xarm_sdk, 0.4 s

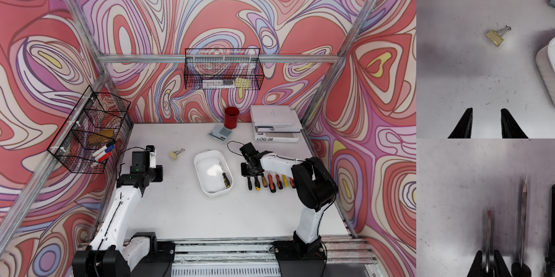R 361 -151 20, 30 -1 -95, -1 -100 1, 13. L 296 296 164, 63 -1 -78, -1 -100 1, 31. Camera -129 68 898, 64 -1 -77, -1 -100 0
right.set_servo_cartesian([361.3, -150.9, 20.2, 179.5, -17.6, -0.4])
right.set_gripper_position(118)
left.set_servo_cartesian([295.9, 296.1, 164.4, 179.5, -39.0, -0.3])
left.set_gripper_position(283)

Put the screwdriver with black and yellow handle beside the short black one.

right.set_servo_cartesian([362.6, -141.7, 87.5, 178.1, -17.2, 1.0])
right.set_gripper_position(111)
left.set_servo_cartesian([295.9, 296.0, 164.4, 179.4, -39.1, -0.3])
left.set_gripper_position(279)
